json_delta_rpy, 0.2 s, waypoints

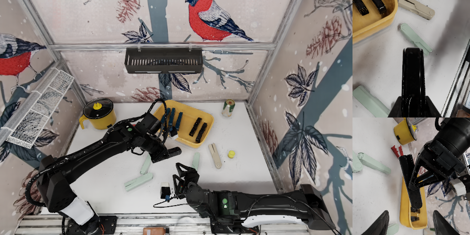R 155 -60 200, 81 52 -26, 42 -23 88, 55. L 244 -11 181, 8 -52 -85, -86 -47 20, 26. Camera -128 -54 869, 65 -1 -76, -1 -100 0

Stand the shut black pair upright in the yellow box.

{"right": {"position": {"x": 19.9, "y": -10.0, "z": 6.2}, "rotation": {"roll": 2.4, "pitch": 7.0, "yaw": -5.9}, "grip": 0.66}, "left": {"position": {"x": 45.7, "y": -13.5, "z": -3.7}, "rotation": {"roll": 0.9, "pitch": -2.1, "yaw": 5.5}, "grip": 0.07}}
